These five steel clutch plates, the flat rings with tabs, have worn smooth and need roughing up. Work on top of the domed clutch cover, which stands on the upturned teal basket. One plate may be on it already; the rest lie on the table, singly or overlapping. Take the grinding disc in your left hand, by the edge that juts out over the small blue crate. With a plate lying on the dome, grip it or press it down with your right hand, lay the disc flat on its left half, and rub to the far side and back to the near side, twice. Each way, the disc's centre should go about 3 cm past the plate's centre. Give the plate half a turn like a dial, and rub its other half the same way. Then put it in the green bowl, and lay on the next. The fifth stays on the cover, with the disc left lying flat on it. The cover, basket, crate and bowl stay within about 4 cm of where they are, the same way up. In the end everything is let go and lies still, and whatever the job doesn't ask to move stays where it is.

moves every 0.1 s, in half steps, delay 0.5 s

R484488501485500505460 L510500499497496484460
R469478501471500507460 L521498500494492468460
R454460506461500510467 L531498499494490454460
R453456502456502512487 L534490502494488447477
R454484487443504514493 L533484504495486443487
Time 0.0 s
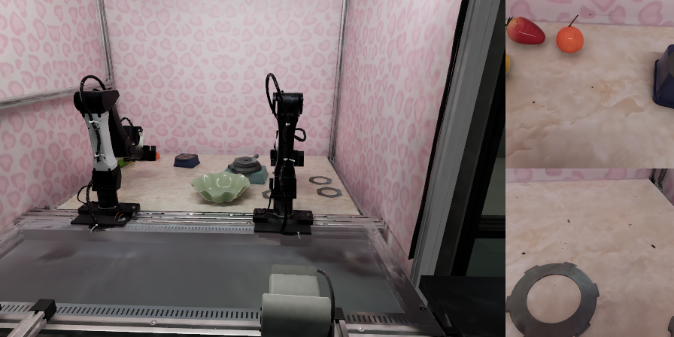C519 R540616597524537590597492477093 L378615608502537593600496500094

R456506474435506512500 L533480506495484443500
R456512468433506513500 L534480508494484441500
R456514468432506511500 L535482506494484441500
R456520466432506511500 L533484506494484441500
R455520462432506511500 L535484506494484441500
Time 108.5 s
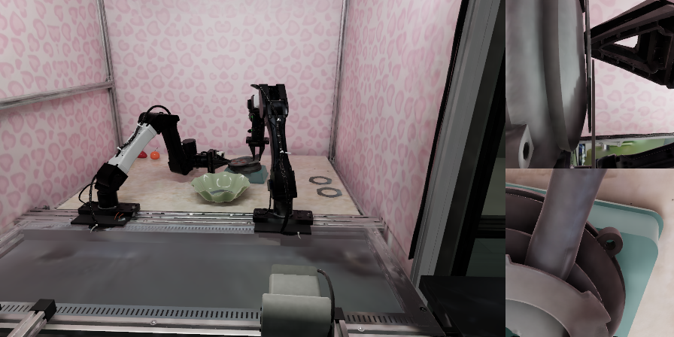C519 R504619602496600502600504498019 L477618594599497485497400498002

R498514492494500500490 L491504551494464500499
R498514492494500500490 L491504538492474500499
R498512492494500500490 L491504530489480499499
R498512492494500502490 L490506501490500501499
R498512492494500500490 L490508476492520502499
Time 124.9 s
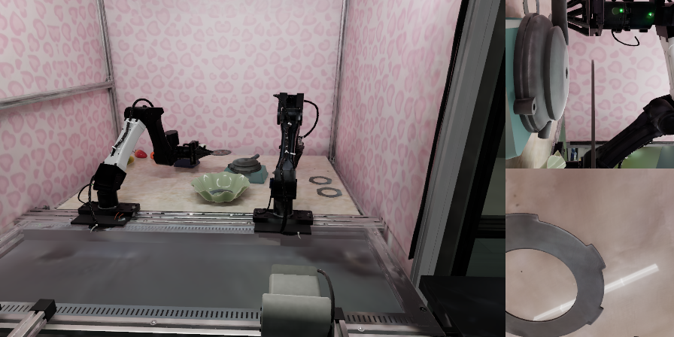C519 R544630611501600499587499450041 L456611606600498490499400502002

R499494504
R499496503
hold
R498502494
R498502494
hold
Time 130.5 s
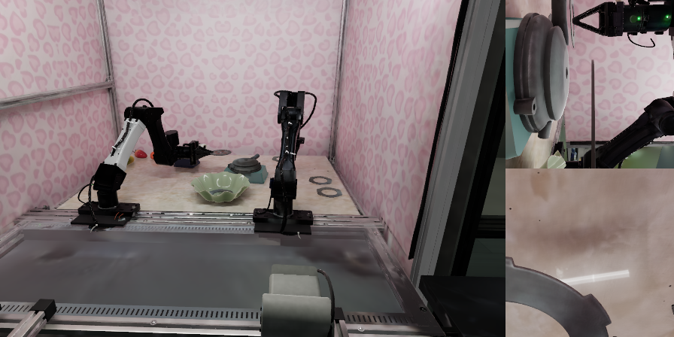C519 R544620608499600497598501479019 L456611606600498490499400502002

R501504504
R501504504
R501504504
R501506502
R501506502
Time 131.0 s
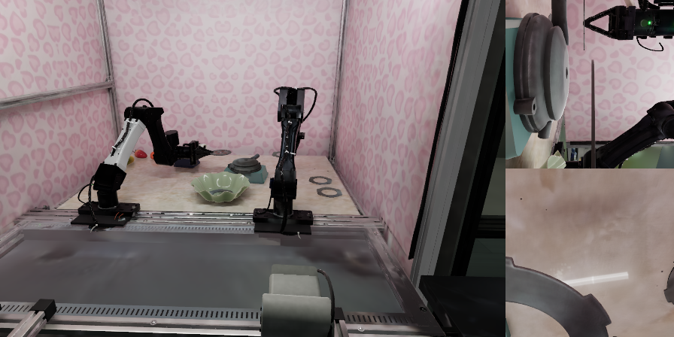C519 R544614607499600499598501480019 L456611606600498490499400502002

R500508500
R500508500
R500508500
R499508498
R499508498
R499508498
R499506498
R499506498
R499506498
R473496494497496499490
R445484490497494499490
R429476489497492499490
R411474484500492500490
R408472481500494500490
R409470478502496499490
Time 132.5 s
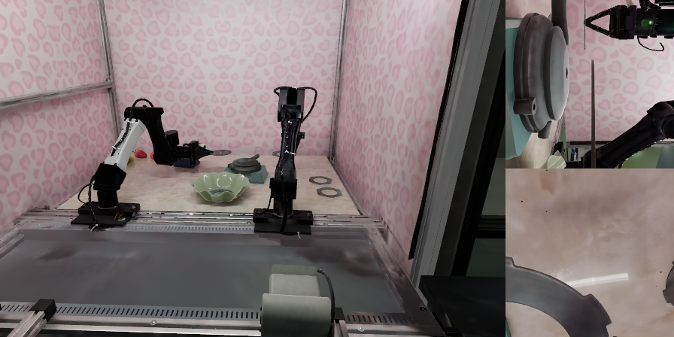C519 R544614608499600500598501479019 L456611606600498490499400502002

R435464487506498498490
R434464485508498500490
R432468484506498498490
R419472483506496498490
R433472487508496500490
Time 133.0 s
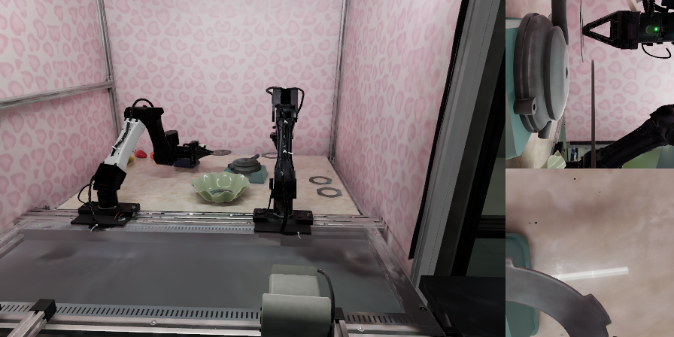C519 R530615606500600496599499485019 L456611606600498490499400502002

R433480486506496500490
R435488487506498500490
R443488491508498500490
R451504492508498500490
R465520496509500501490
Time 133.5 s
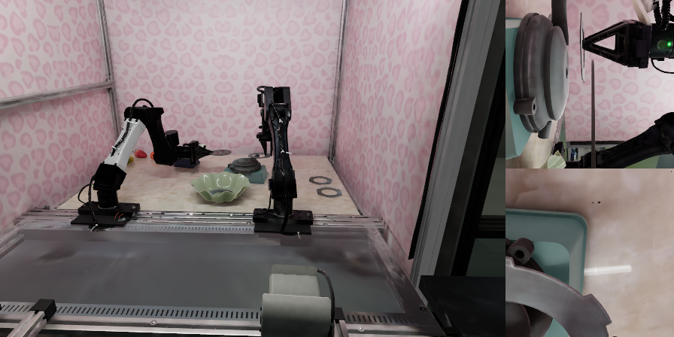C519 R515614604502600495599498489019 L456611606600498490499400502002

R486518502509502503490
R497514505509502508490
R496520499506500505490 L526500483500502500499
R495526491503500501490 L551498467500504500499
R495526491 L551498467
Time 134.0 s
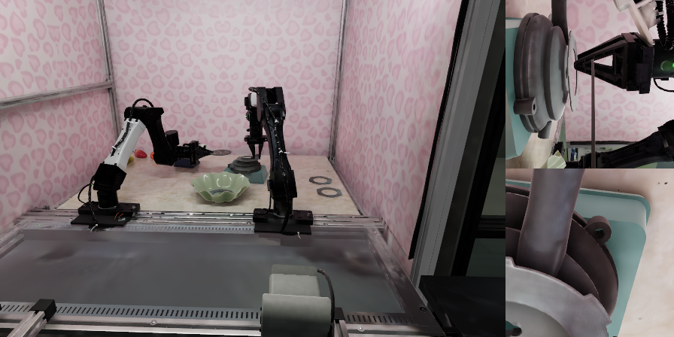C519 R504617601503600494600497492019 L456611606600498490499400502002

R497524490 L563502459498504501499
R497524490 L560502464498502501499
R497524490 L561504466
R497524490 L542504479
R498524492 L532516488
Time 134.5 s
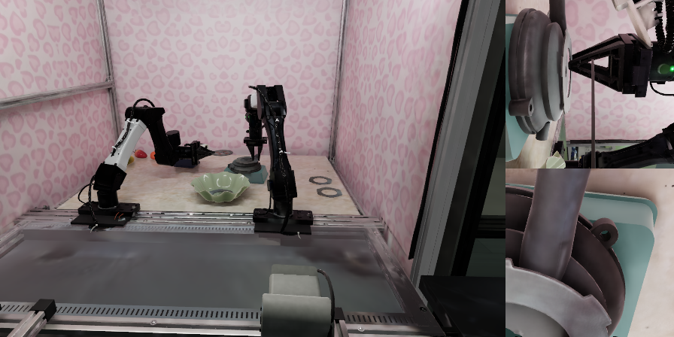C519 R503618601502600499600498491019 L459611604599498488498400502002

R498524492 L522526495497492499499
R497524490 L520534498497492499499
R497524490 L520534498497492499499
R498524492 L518516497
R498524492 L513504500
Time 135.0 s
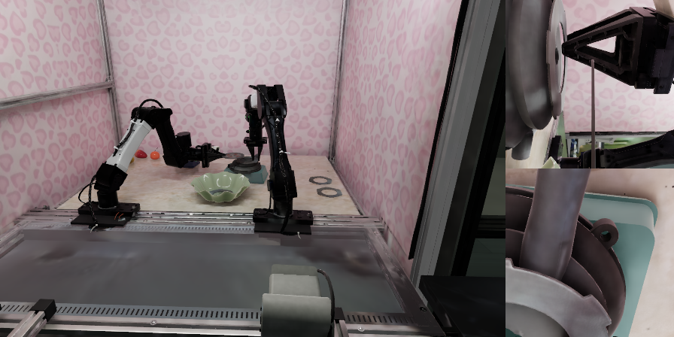C519 R503618601501600500600499491019 L471612595598498483498400502002

R497524490 L507508502502498499499
R497524490 L504514505
R497524490 L504518505501498502499
R498524492 L503524503
R497524490 L503526501497498505499
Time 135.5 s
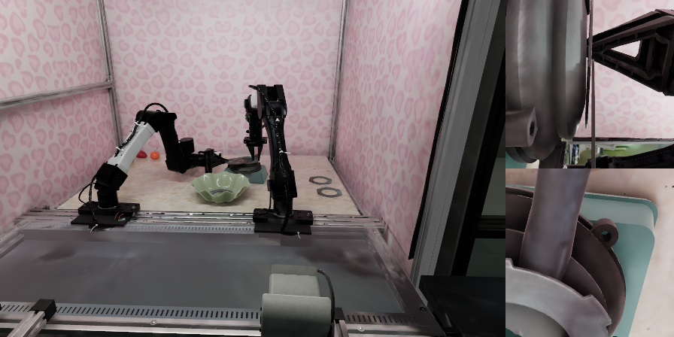C519 R503619601501600500600499491019 L474618594599499485499400504002

R498524492 L503524501495498506499
R498524492 L503524501494498506499
R497524490 L503522501492498507499
R498524492 L503522501492498507499
R498524492 L503522501491498505499
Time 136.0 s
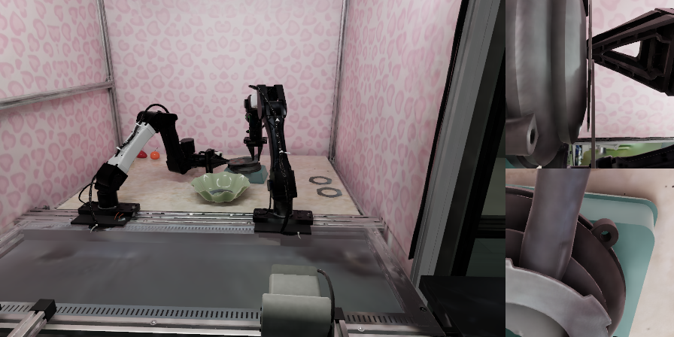C519 R503619601501600500600499491019 L475618594599498485498400501002

R498524492 L503522501489498505499
R498524492 L502522499489498505499
R497524490 L502520499489498505499
R498524492 L500520500491498505499
R498524492 L500508521496484499499
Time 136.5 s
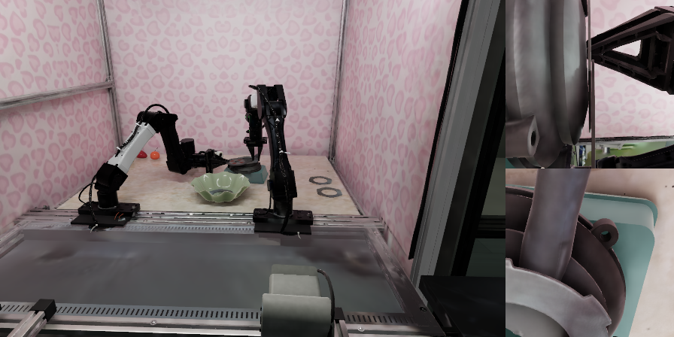C519 R503619601501600500600499491019 L475618594599498485498400498002

R498524492 L499494544503472495499
R498524492 L499496565501458496499
R497524490 L499500582497446497499
R497524490 L500500586495442497499
R497524490 L498500589495438497499
R497524490495498497490 L496500575495448497499
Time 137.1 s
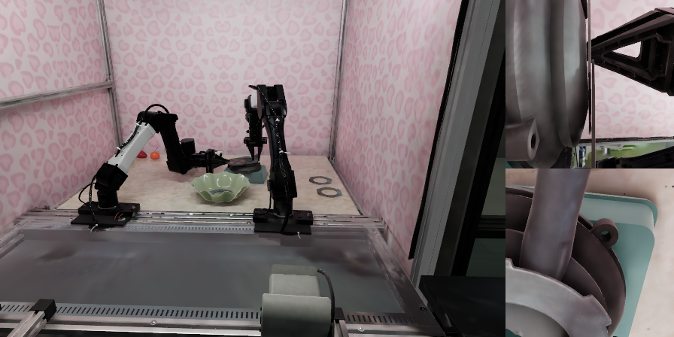C519 R503619601501600500600499491019 L475618595599498487498400498002

R497524490495496497490 L494500561495456497499
R497524490495496497490 L491500545494468495499
R497524490495496497490 L492500534492476496499
R497524490495496497490 L490502503493502498499
R497524490495496497490 L492504473494522500499
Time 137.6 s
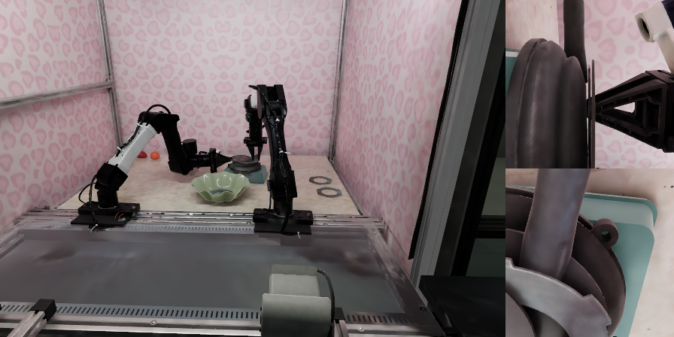C519 R503619601501600500599499490019 L478618605599497512497400499002

R497524490495496497490 L490504449496540501499
R497524490495496497490 L489506426499554503499
R497524490495496497490 L488506409503562501499
R497524490495496497490 L490506396503568501499
R497524490495496497490 L487502399504564501499
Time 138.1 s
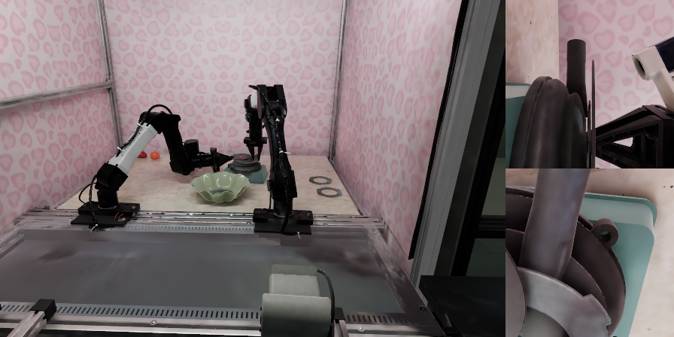C519 R503619601501600500599499490019 L479618609597497525496400502002

R497524490496496499490 L486502402506560500499
R497524490496496499490 L486500423508548500499
R497524490 L487498439508536500499
R497524490495496497490 L488496456512526498499
R497524490495498497490 L489494466513518496499
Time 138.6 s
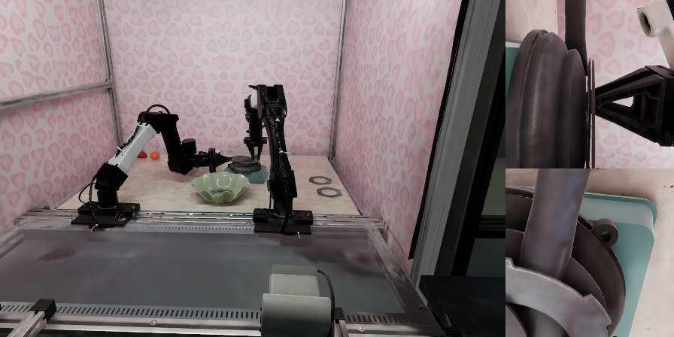C519 R503619601501600500599499490019 L477618602600497503497400502002

R497524490495498497490 L491496497510502497499
R497524490495498497490 L491498524506486498499
R497524490495498497490 L490498549503472497499
R497524490495498497490 L492498568499458498499
R497524490495496497490 L495498583497448497499
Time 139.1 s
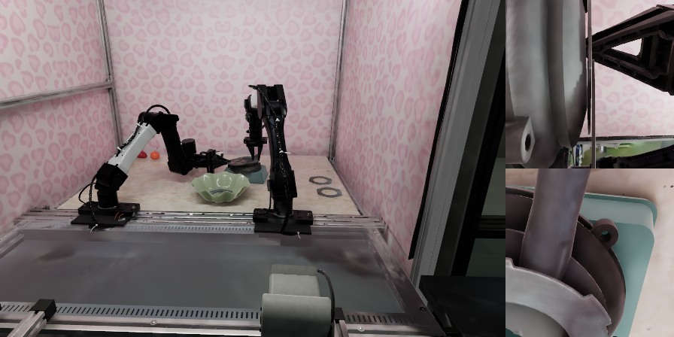C519 R503619601501600500599499490019 L476618593599497484497400500002

R497524490495496497490 L495498592495440497499
R497524490493496498490 L496498587495440497499
R497524490493496498490 L496500581497442497499
R497524490493496498490 L494500563497454497499
R497524490494496500490 L492500549497464499499
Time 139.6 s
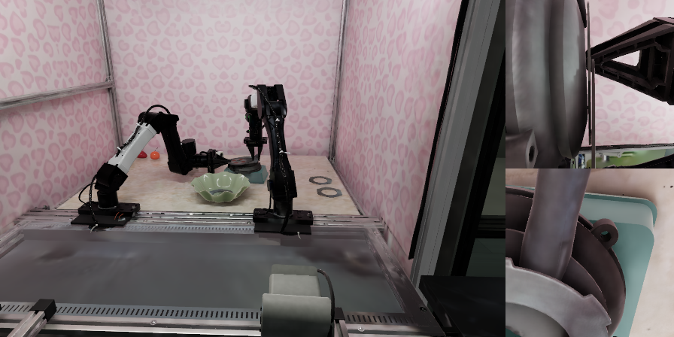C519 R503619601502600500599499490019 L477618597600497492497400498002

R496524489493496498490 L490500535495474497499
R496524489493496498490 L491498526493482498499
R496524489493494498490 L491502499493504498499
R497524490493496498490 L491504471494524500499
R496522489493496498490 L490504447496540501499
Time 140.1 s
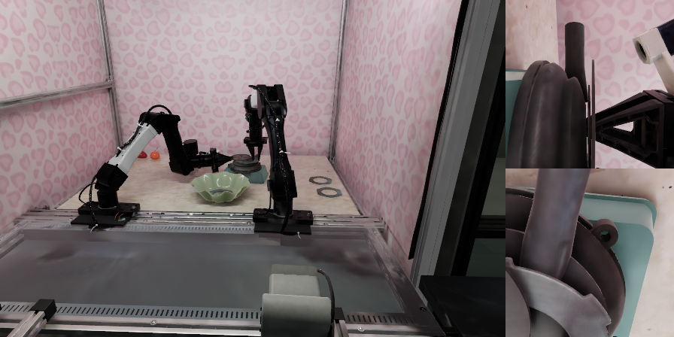C519 R503618601502600501599498489019 L478618608598496520496400500002

R497522490494496500490 L489506426499554503499
R496524489493496498490 L490504407501562504499
R497522490493496498490 L489504399503566503499
R497522490494496500490 L490504413503554503499
R497524490494496500490 L488502416504552501499
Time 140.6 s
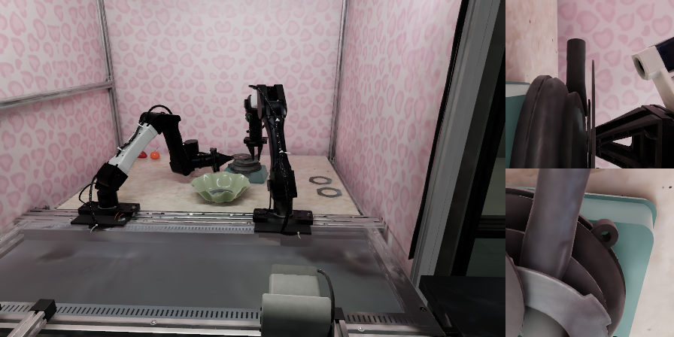C519 R503618601502600501599498489019 L478618609597496523496400502002

R497524490494496500490 L488502420504548501499
R497524490494496500490 L487500431504540501499
R497524490494496500490 L487498445506532500499
R497524490494496500490 L488498456506524498499
R497524490494496500490 L489496464510520497499
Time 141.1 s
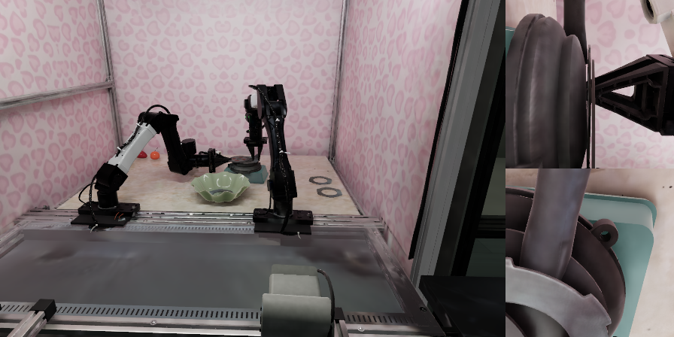C519 R503618601502600501599498489019 L477618600600497499497400502002

R497524490494496500490 L490494469513516496499
R497524490494496500490 L493478483506508498499
R497524490494496500490 L496462495496500501499
R497524490494496500490 L497462497
R497524490494496500490 L496464495
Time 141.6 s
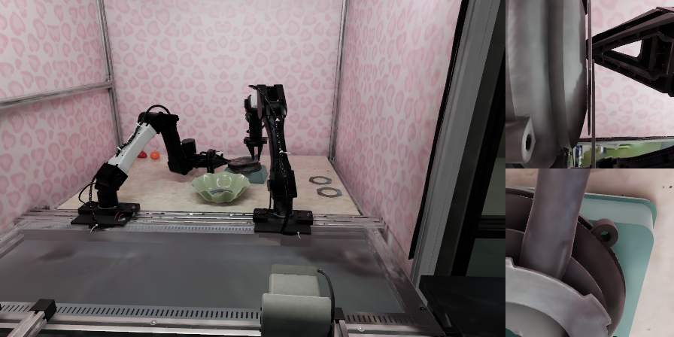C519 R503619601502600501599498490019 L476618594599497484497400500002

R497522490494496500490 L496466495
R497522490494496500490 L496466495
R497524490494496500490 L496468493
R497522490494496500490 L496468495
R497522490494496500490 L496468495505502496499
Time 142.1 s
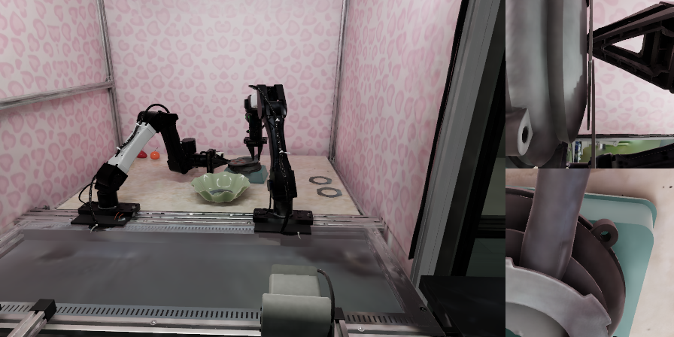C519 R503619601502600501599498490019 L476618593599499483499400502002

R497524490494496500490 L499470496507502496499
R497522490494496500490 L499472498508502493499
R497524490494496500490 L500474500510500493499
R497524490494496500490 L500480500510500493499
R497522490494496500490 L500482500511500495499
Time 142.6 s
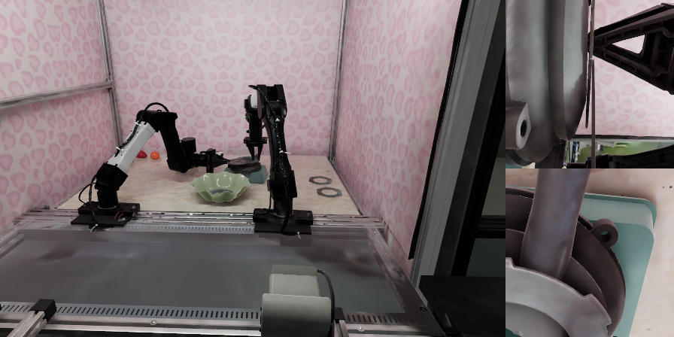C519 R503619601502600501599498490019 L476618593599499484500400505002

R497524490494496500490 L500486500509500495499
R497524490494496500490 L500490500506500498499
R497522490494496500490
R497524490494496500490
R497524490494496500490
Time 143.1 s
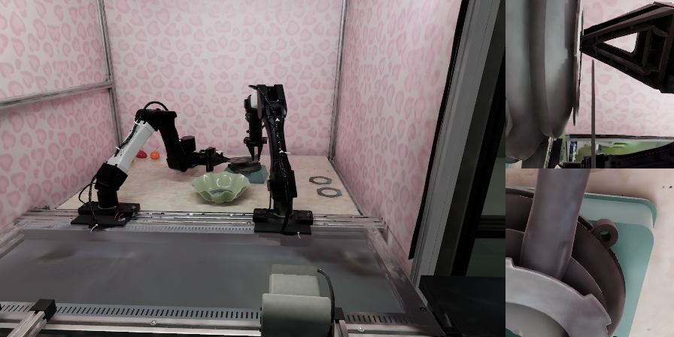C519 R503619601502600501599498490019 L476616593599499484499400505002

R497522490494496500490 L500506500
R497524490494496500490 L500506500
R497524490494496500490 L500506500
R497524490494496500490 L500504500
R497522490494496500490 L500504500
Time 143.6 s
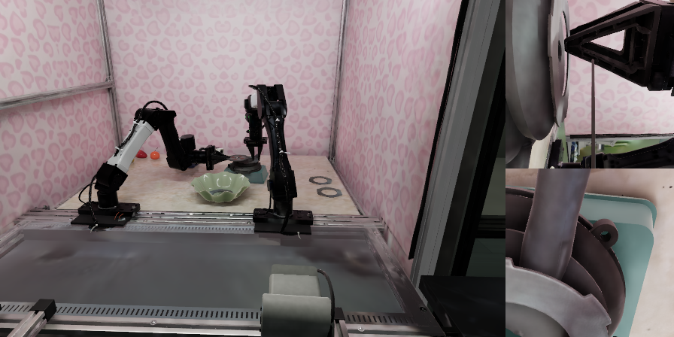C519 R503619601502600501599498490019 L476613593599497484498400501002

R497522490494496500490 L500504500
R497524490494496500490
R497522490494496500490
R497522490494496500490
R497524490494496500490
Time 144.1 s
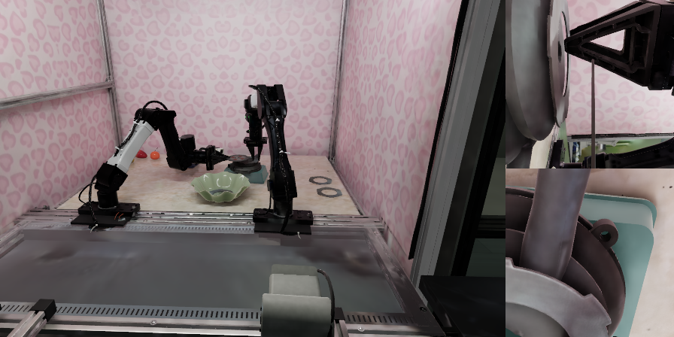C519 R503619601502600501599498490019 L476614593599498484498400501002

R498508494494496500490 L474492512498502501499
R502492499494496500490 L449482524496504501499
R500492500494496500490 L454484521
R499482503496490499490 L437486534496498501499
R499474503498484501490 L434492535
R499472504500484500490 L443498526
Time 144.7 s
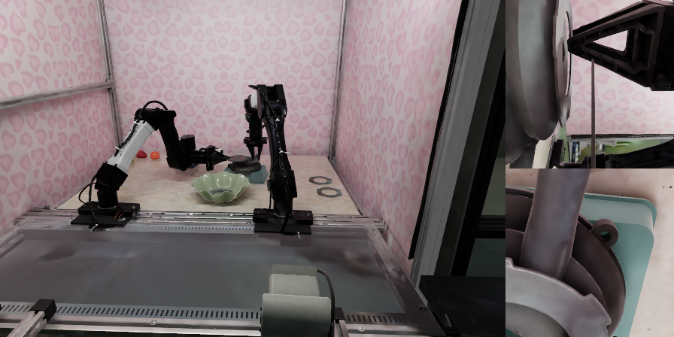C519 R503619601502600501599498490019 L476614592599498483498400502002

R499470509503472501490 L435500533496498501499
R500472513500462500490 L431500534498496501499
R500478513500462500490 L442500529
R498484515500456500490 L462500518
R500488513500450500490 L483500505
